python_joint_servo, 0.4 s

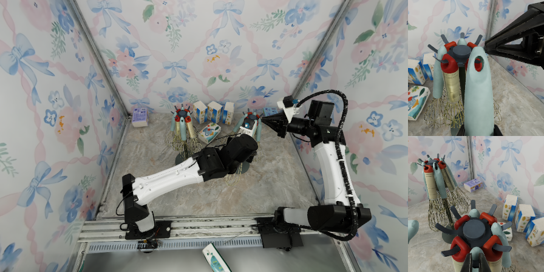R joints -8 75 87 -46 -62 -27, 325 -202 408, 51 82 -26, 84 -54 -7, 6. L joints -71 95 103 -32 -34 -20, 241 -116 391, 76 -55 -36, -55 -83 10, 24. Camera -130 79 913, 60 -5 -80, -4 -100 3
right.servo_j([-0.133, 1.316, 1.526, -0.803, -1.081, -0.468])
right.gripper.move(0.006)
left.servo_j([-1.240, 1.665, 1.797, -0.560, -0.585, -0.348])
left.gripper.move(0.024)

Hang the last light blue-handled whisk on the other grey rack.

right.gripper.move(0.000)
left.servo_j([-1.226, 1.654, 1.780, -0.533, -0.599, -0.327])
left.gripper.move(0.000)
